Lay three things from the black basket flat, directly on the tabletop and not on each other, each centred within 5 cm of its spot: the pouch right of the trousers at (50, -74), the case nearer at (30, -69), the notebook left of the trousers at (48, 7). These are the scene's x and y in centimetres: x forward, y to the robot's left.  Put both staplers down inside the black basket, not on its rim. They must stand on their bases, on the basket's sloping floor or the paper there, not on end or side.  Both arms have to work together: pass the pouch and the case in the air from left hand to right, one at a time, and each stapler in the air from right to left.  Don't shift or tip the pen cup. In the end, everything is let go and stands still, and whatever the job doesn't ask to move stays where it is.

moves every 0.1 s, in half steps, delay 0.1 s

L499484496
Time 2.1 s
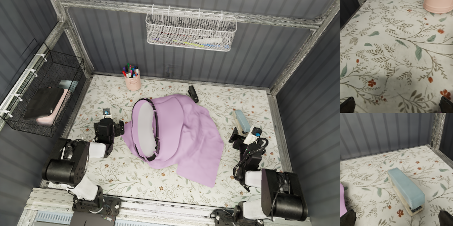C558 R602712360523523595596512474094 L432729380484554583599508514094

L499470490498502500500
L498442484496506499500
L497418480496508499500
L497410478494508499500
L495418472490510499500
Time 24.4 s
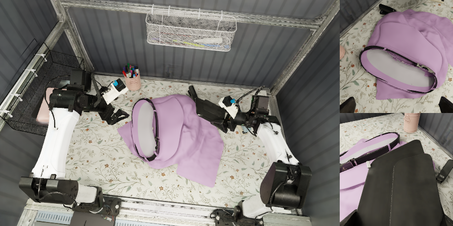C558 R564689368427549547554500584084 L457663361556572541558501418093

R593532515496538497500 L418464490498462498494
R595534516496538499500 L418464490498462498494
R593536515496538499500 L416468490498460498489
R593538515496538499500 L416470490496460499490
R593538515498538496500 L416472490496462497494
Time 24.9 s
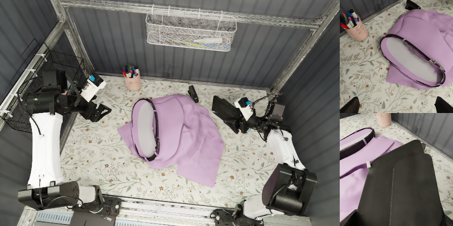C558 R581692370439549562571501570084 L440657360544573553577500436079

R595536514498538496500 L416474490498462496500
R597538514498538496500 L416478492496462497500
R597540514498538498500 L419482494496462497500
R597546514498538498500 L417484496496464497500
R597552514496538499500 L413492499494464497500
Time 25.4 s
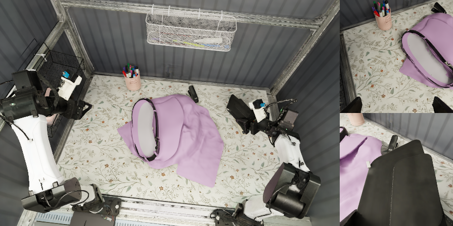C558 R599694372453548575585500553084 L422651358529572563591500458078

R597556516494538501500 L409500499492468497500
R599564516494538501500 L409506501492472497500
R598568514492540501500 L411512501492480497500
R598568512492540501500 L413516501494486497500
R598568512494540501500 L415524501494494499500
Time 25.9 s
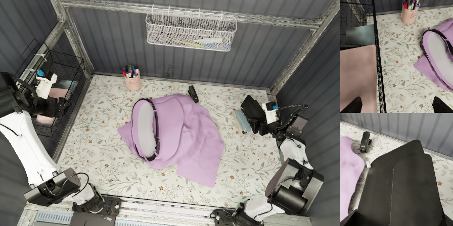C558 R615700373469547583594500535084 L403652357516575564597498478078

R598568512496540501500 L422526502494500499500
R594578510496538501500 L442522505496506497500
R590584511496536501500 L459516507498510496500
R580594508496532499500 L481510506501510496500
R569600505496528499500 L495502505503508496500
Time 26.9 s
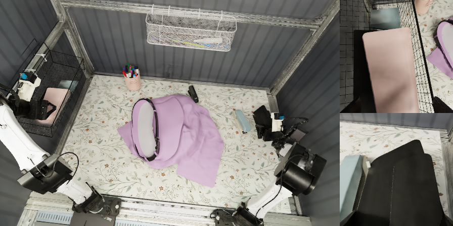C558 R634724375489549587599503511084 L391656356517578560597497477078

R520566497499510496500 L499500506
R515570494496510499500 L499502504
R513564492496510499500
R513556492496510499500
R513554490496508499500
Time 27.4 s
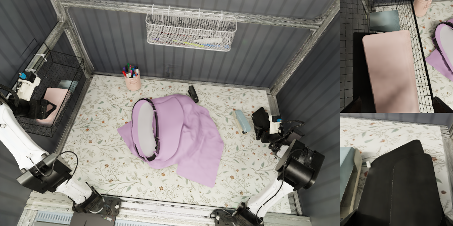C558 R635730376490547588599501511084 L391656357518577561597496477078

R511554491496508499500
R511556489494508499500
R511554489494508499500
R509552489494508501500
R509548489494508499500
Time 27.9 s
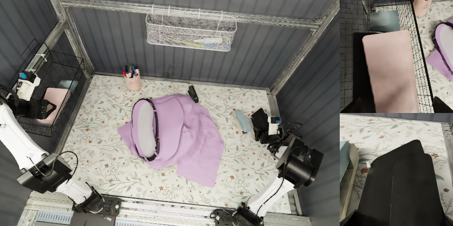C558 R635733377490547588599501511084 L391656357518577561597496477078

R508542487494508499500
R508540487494508499500
R508540487494508501500
R508540487494508501514
R508540487494508501511
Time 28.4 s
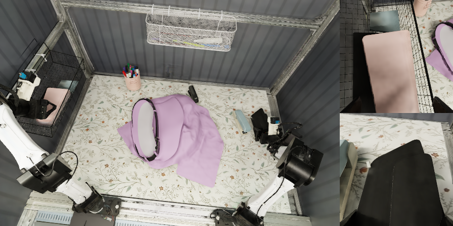C558 R636734377490547588599500511086 L391656357518577561597496477078

R506536487494508501507
R505526489494508501500
R503514494496506501500
R504506498
hold
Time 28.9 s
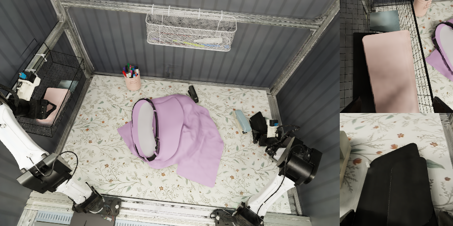C558 R637738375494548587600500507093 L391656357518577561597496477078

R498504498
hold
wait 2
R498492500 L498512500496500501500
R498484500 L498524500492500501500
R498460496 L498534498486500504500
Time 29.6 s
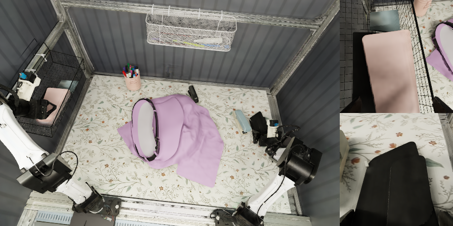C558 R637739375494549587600500506093 L391658357519578560597494477078

R499442492 L498536498481500506500
R501436494 L498526498485500508500
R501434494 L496524499487500506500
R499448490 L494524499486500504500
R497454488 L494524499488500503500
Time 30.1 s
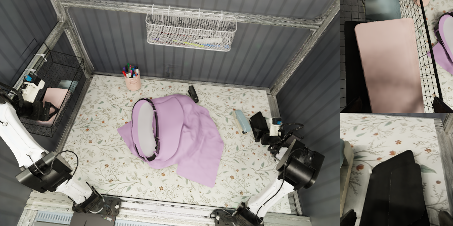C558 R637732374495549587600501505093 L390662356517583554597496477078

R497454490 L496522501490500501500
R497456492 L496520501490500501500
R495458495 L494518503493498505500
R495460495 L494518503495496507500
R497458494504494498500 L494516503495492509500
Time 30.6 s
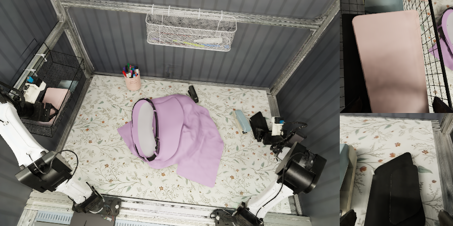C558 R637728372495551586600502504093 L389665357516585551597495477078

R498460496504494498500 L492506501498486514500
R496464501504494498500 L490498499501480522500
R494466503506494497500 L490496499500484518500
R495466505505494495500 L490494499500488514500
R495464507507492495500 L492494499499492508500
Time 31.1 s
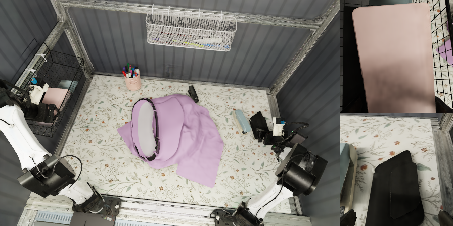C558 R637728371495552585600503504093 L389667357506586551599502484078

R495464507507492495500 L494496501499494506500
R497466506507494495500 L494496501499496506500
R499476506506496497500 L496496501501496506500
R501486506 L496494499501498506494
R501496504 L496494499501498504494
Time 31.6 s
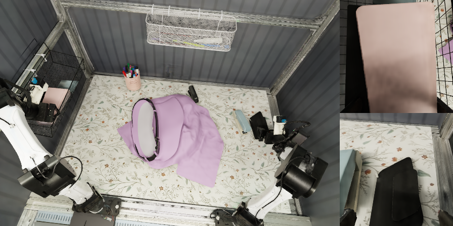C558 R637723372494549587600501507093 L389667357504586551599504486076

L496496501500500502488
L496498502500500502488
L498498502500500502488
L498498502500500502488
L498498500500500502494
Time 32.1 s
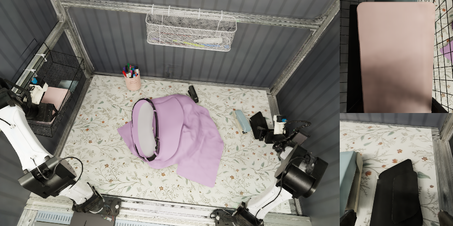C558 R637723372493549587600501507093 L388667357503586551599504486067

L498498500500500500494
L498498500502500500494
L498498500502500500504
hold
hold
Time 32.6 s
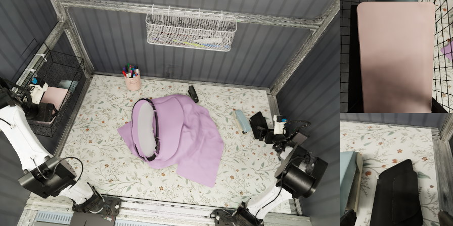C558 R637723372493549587600501507093 L388666357502586551599505486067

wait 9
L504486501
L506474501
L512446500510502497500
L518432502515502494500
L536432499519504490500
L552436499522504485500
R492490499500496498500 L573456501520508481500
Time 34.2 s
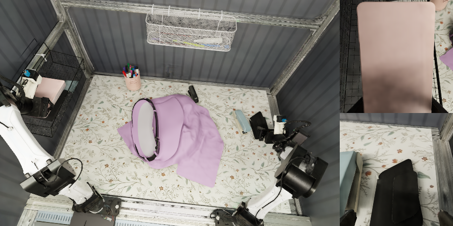C558 R637723372493549587600501507093 L390653357502580561599508486067

R482478498500492498500 L591460499520512481500
R463456495500484498500 L605470499516518484500
R447434493499476496500 L605482501514520486500
R435414492501470496500 L597496506509524489500
R426412491501468496500 L592504509505526491500
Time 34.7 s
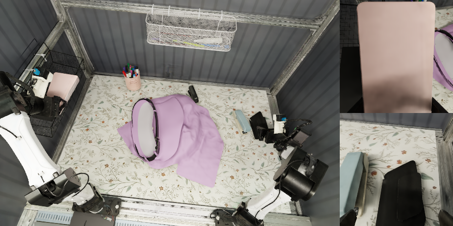C558 R633716372489549586599499513093 L408649356515574566597502475067

R422426486500466498500 L588508511501530494500
R417438480496466501500 L588514509499532496500
R415442480496464501500 L587518505500532498500
R413440479496464501500 L589518503500534500500
R410438477496462499500 L587518501500534502500
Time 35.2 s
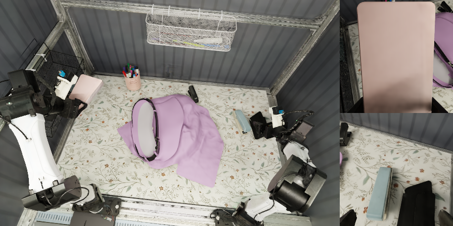C558 R621702372475549583595496531093 L426653358531574559589499454067

R406442476496462499500 L583520504500532502500
R404446472496460501500 L581526504498532502500
R401452470496460501500 L577530504498532502500
R401456468494458501500 L575532505501530504500
R399458466496458499500 L573536505501530504500
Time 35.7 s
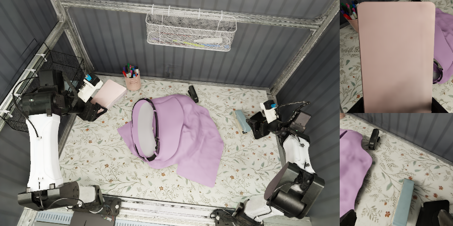C558 R606692370459551575585493552093 L444658358545576548576497435067

R397460465496456499500 L575536505501530504500
R395464463496456499500 L573534507503530506500
R395466463496456501500 L572538509501530506500
R396470461496456501500 L572544511501530506500
R396476461496456501500 L572548513499530506500
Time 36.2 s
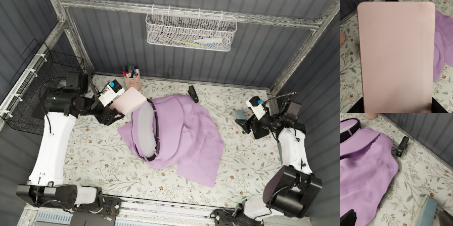C558 R588685368443554562569491572093 L461665357554576536559497419067

R398480460496456499500 L574550513497530506500
R398484460496456499500 L574548513499530506500
R400488462494456499500 L574550513499530506500
R402494462492456501500 L574552511499530506500
R405496464490456501500 L576552511499532506500
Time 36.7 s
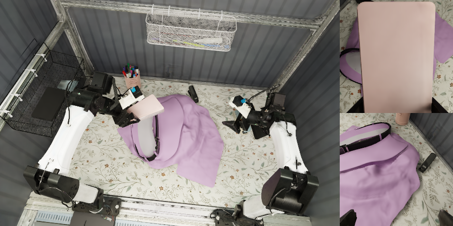C558 R569681365431556545546486588093 L476673358558578522541496409067

R404498462490456501500 L578552508499532506500
R406496461492456501500 L579550506499532506500
R405496464492456501500 L579544506501534504500
R413498465492458501500 L575536507502532504500
R436500470490470501500 L556520509504524501500
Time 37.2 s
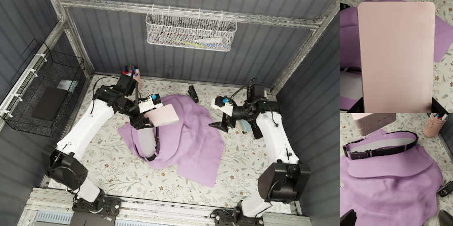C558 R550679363423559525520484597093 L492684358558581507521494402067

R448504470490474503500 L549514506504520499500
R456504471490478503500 L545512502502518500500
R457504475490478503500 L545514502500518500500
R459504475490478503500 L542516501500518500500
R467504476490482503500 L534514498498514500500
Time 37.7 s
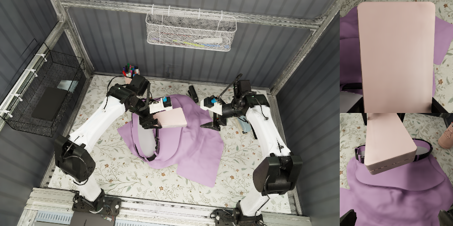C558 R541680362422560515506484599093 L499687359558581502510495401067

R475504477491486505500 L528510496498512500500
R479504476489488505500 L528506496498512498500
R479502478489490505500 L528508496498512498500
R479502478491490505500 L528510495498512500500
R479502478491490505500 L527510493496512501500
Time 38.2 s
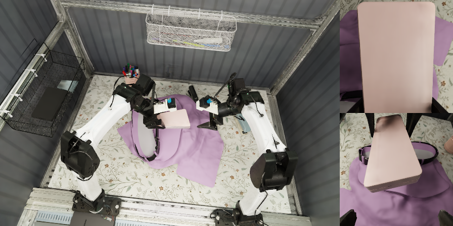C558 R538680362421561511501484599093 L503689360558582500505496400067

R483500480491492505500 L521506493496510501500
R488500481489492505500 L515504492496506499500
R489500479489494505500 L509504489494504499500
R491500479489494505500 L509504489494504501500
R491500477489496505500 L509504489494504501500
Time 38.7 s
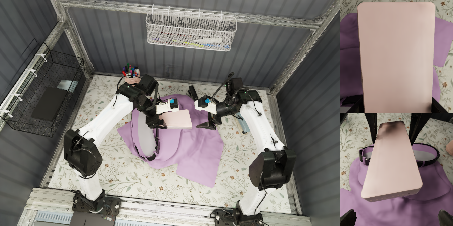C558 R537680362421561509499484599093 L504689360558582499503497400067

R491500479489496505500 L509504489494504501500
R492500481491496505500 L507504489494504499500
R494502487492498503500 L505504491
R497502492 L501502496
R499504496
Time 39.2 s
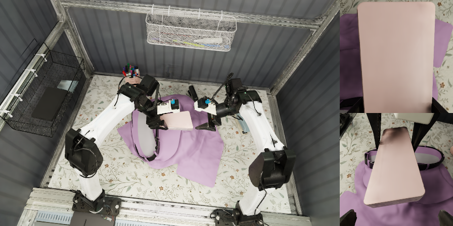C558 R536680359419559506498488599093 L505690359558581496501494400067

R500504500
R502504500
R502504500
R500504500
R502504500
R500504500
R500504500
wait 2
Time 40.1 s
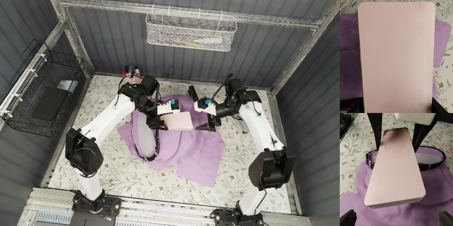C558 R536680359419559505498489599093 L506690359558581496501494400067

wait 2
R494504501
R486508500
R474516501500498498500
R468518504
R475512507
R481516510
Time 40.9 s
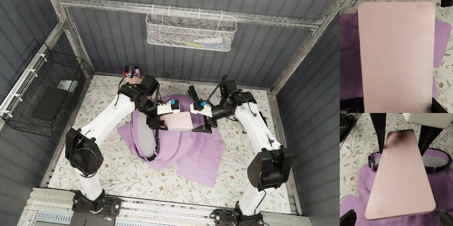C558 R530683357419559501495490599093 L506690359558581496501494400067

R486516514
R487516512
R487514512
R489512511
R489512511503504496500
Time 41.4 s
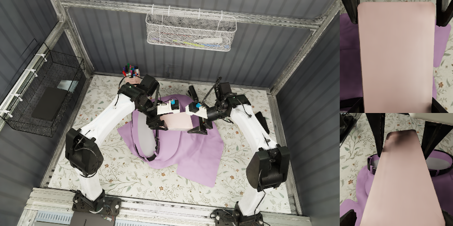C558 R527686358419558501495491599093 L505690358558581495501494400067

R493508511503504496500
R496508513503504496500
R498508512503504496500
R500508512501504496500
R501508510
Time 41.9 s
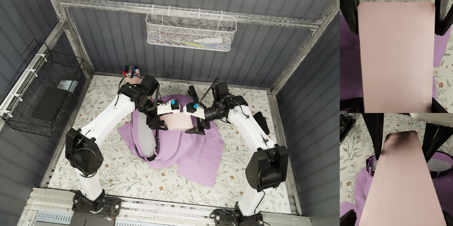C558 R525687358419558501495491599093 L506690359558581496501494400067

R503508510
R503506510503504496500
R503506510503504496500
R503504508
R501500506502502498494
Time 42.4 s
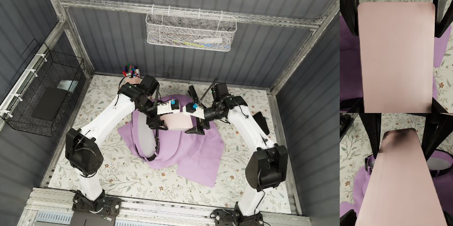C558 R526688359420559503496490599093 L506690359558581496501494400067

R500500502502500498494
R500498502502500500488
R500498500502500500488
R500496500500500502488
R500496498500500502488
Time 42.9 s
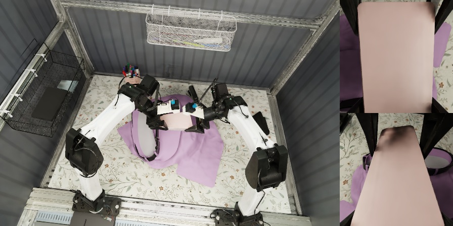C558 R526688359420560504497490599082 L506690359558581496501494400067

R500498498500500500494
R500498498500500500494
R500498498500500502494
R500498500500500500504
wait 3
L500500500500500502522
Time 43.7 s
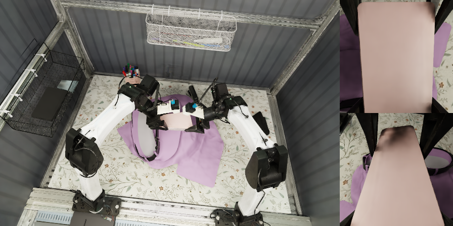C558 R526688359420560504497490599082 L506690359558581496501494400067

L500500500500500502522
L500502500500500502514
R498496498 L498508496
R498496498 L497510494
R498496498 L497510494
R498496498 L489496495
R498496498 L481482494
R517500492501506504500 L461462497500492502500
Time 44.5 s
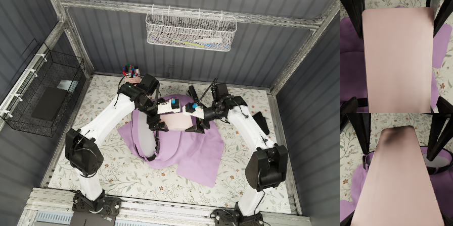C558 R526688359421561504497490599082 L506688359558581496501495400088

R534506486501514504500 L445444499502486502500
R560512476501526504500 L424442502504474501500
R576500480507534505500 L411432501508468499500
R583494488511538507500 L405434500510462501500
R582496492513538506500 L403450498508460503500
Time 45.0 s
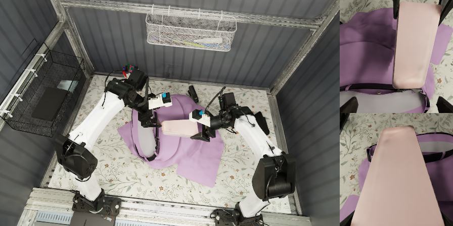C558 R537694352421561512512496599082 L494677360560580507514498401088

R580504492511538505500 L405466500505458505500
R579508490511538505500 L405472502503456508500
R581506490510538503500 L404472504503454508500
R581506490510538503500 L404468504505454507500
R583508489510538503500 L402468502505454507500
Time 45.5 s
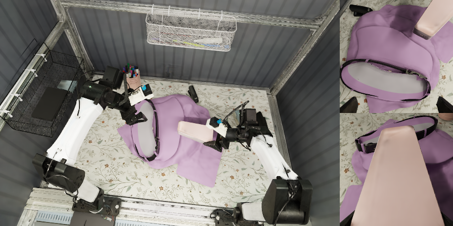C558 R553698347425559532537497593082 L477669362555579526540503408088

R583512488510538501500 L401468500505454507500
R583514488510538501500 L401472500503454508500
R583514486510536501500 L401472500503454508500
R583514486510536501500 L401470500505454507500
R583516484508534501500 L402466502507454507500
